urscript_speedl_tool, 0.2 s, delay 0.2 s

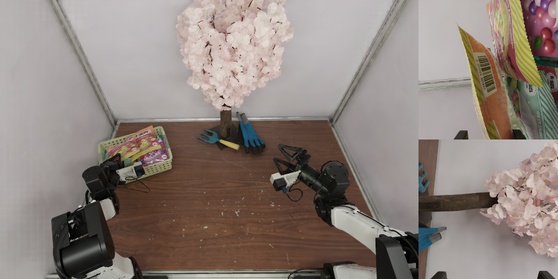R 226 646 474, -67 1 75, 3 -100 4, 69. L -366 736 523, -2 25 97, 6 97 -25, 34. Camera 882, -2 76 64, 100 2 0

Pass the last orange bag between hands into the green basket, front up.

speedl(in_tool([0.000, 0.000, 0.000, 0.00, 0.00, 0.00]), a=5) # right
rq_move(63) # right
speedl(in_tool([0.000, 0.001, -0.030, -0.26, -0.02, -0.02]), a=5) # left
rq_move(160) # left
